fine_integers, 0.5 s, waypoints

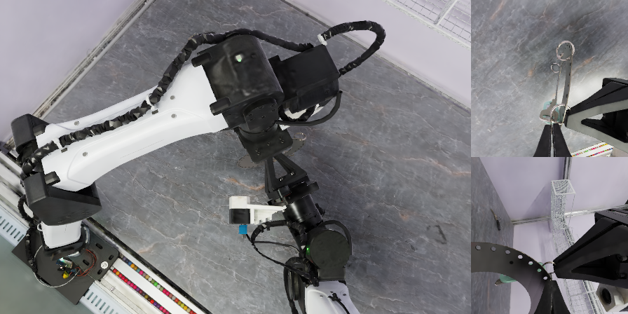R 346 57 183, 48 87 14, 3 -18 98, 2. L 352 85 207, 15 -5 -99, -48 -88 -3, 1. Camera 169 7 769, 22 16 -96, 58 -81 0
34580,5720,18285,5662,17944,21335,159,35168,8486,20662,30267,-7703,2429,135

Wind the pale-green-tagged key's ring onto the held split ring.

34687,5955,16982,6027,18412,21068,0,35396,7845,20573,29998,-7796,2189,0
